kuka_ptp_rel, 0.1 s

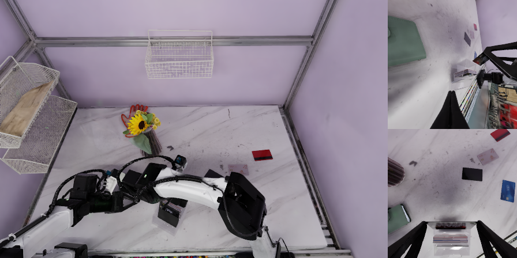R joints 66 113 94 -74 33 96, 229 -8 127, 47 -27 -84, -48 -88 2, 85. L joints -5 63 19 -15 49 -16, 198 150 80, 25 -79 -55, -21 -60 77, 0. Camera -115 -65 882, 63 -1 -78, -2 -100 0

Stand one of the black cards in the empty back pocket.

R: PTP_REL {A1 0.31, A2 0.34, A3 -0.78, A4 0.90, A5 0.09, A6 0.71}
R: GRIP(79.0)
